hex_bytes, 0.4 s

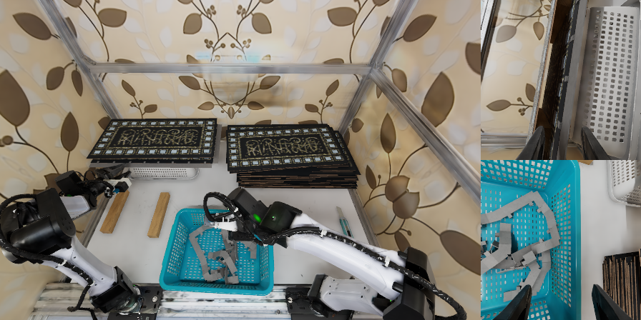R -27 616 253, -42 83 37, 6 -39 92, 59. L -474 646 484, 51 18 84, 14 95 -28, 33. Camera 798, 0 77 64, 100 1 0

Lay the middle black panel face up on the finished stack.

54ECF972E33677F5895C27FA7AF7F383380084CA30
